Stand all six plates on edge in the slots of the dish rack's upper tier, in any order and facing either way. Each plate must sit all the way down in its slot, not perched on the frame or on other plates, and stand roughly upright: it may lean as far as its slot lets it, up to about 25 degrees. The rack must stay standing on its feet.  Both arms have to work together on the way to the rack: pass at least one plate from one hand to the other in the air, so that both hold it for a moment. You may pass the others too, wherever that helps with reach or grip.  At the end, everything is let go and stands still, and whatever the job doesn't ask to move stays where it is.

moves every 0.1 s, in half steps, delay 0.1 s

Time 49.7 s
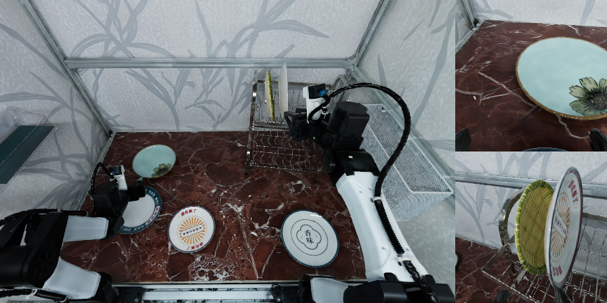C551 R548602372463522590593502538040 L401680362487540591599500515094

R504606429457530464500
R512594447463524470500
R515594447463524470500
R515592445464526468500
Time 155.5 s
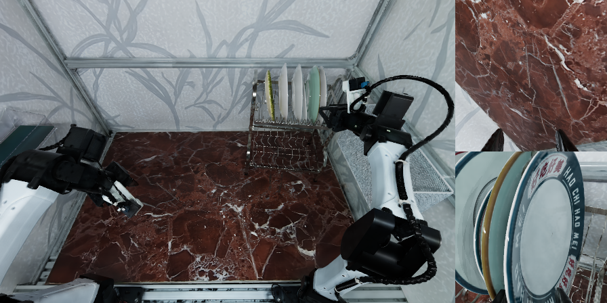C551 R580607386458528586591511541040 L428637326522593531437538432040

R496482504508498497500
R493482504508498497500
R492482503508498497500
R494476475507498496500
R498470445507498496500
R499468426507498496500
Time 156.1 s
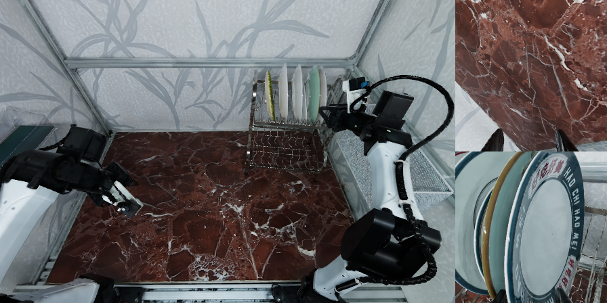C551 R580607384458527587591511540040 L428637326522593531437538432040

R496460412506496497500
R500464417
R502478426
R502498452
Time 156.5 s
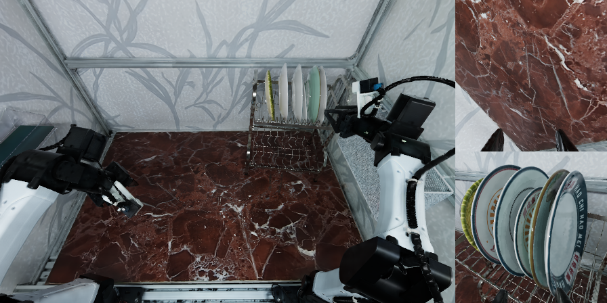C551 R578597370457523587590508542040 L428637326522593531437538432040

R502504460
R505508466
R508506466
R507500467
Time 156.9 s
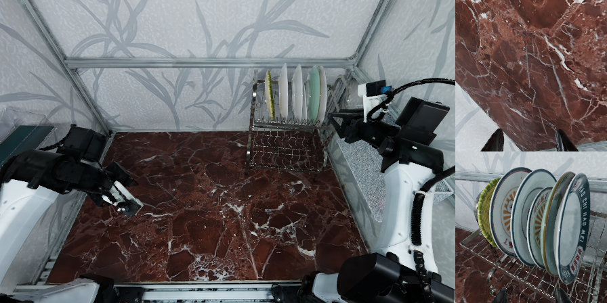C551 R577596364456524587590509543040 L428637326522593531437538432040

R504500473
R504502476
R505504480
R507502481
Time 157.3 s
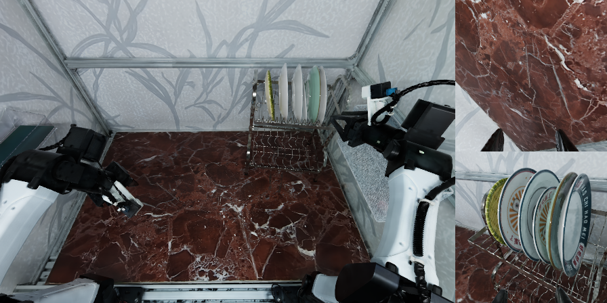C551 R577594361456524586590509543040 L428637326522593531437538432040

R507502481
R507502484
R508504489
R508504494
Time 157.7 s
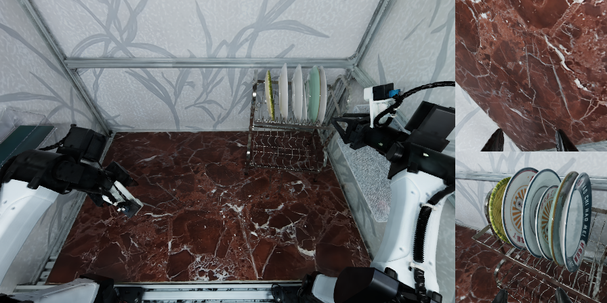C551 R576594359456525586590509543040 L428637326522593531437538432040

R508504497
R510506498
R510504498
R507504498
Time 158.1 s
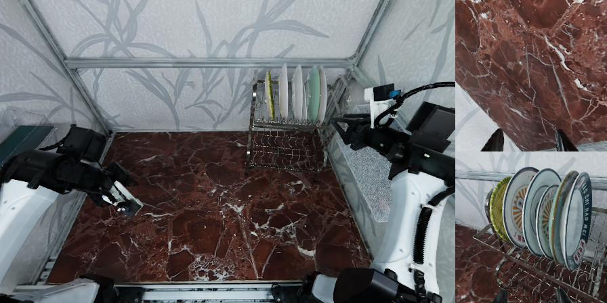C551 R577594358456525586590509543040 L428637326522593531437538432040

R504504499
R503502500
hold
hold
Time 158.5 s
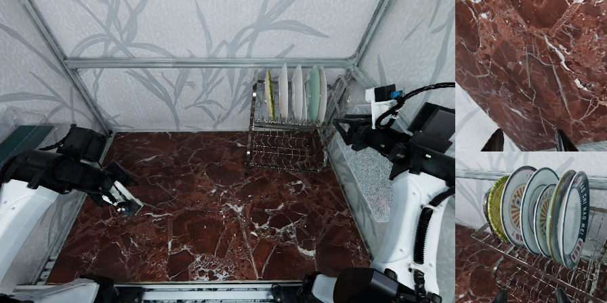C551 R577594358457525587590508543040 L428637326522593531437538432040

hold
hold
hold
hold
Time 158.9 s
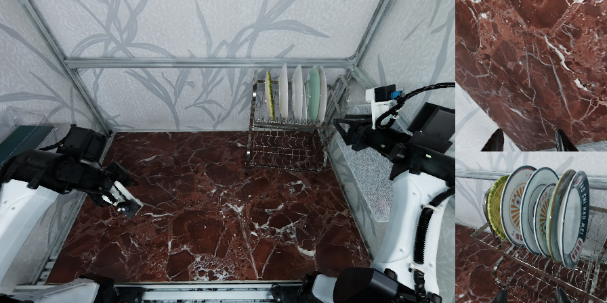C551 R577594358457525587590508543040 L428637326522593531437538432040

hold
hold
hold
hold
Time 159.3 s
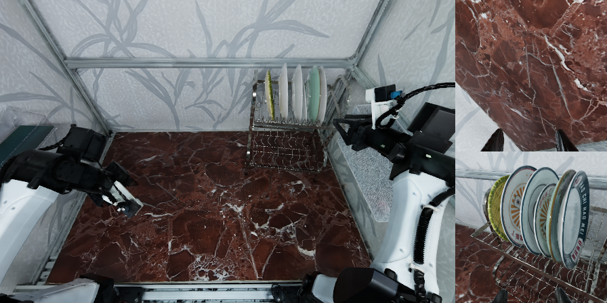C551 R577594358457525587590509543040 L428637326522593531437538432040

hold
hold
hold
hold
